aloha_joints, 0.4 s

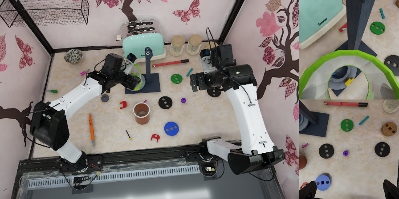R joints 7 67 82 -75 -1 -3, 256 -279 287, 50 7 -87, 15 -99 0, 96. L joints -31 98 75 -22 8 7, 384 27 180, 52 -49 -70, -69 -73 -1, 89. Camera -133 -28 915, 45 -3 -89, -8 -100 -1
[-0.546, 1.705, 1.305, -0.384, 0.134, 0.125, 0.93, 0.126, 1.173, 1.436, -1.318, -0.020, -0.048, 1.00]

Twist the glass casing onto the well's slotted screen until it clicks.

[-0.491, 1.838, 1.412, -0.352, 0.194, 0.164, 0.51, 0.126, 1.173, 1.436, -1.318, -0.020, -0.048, 1.00]
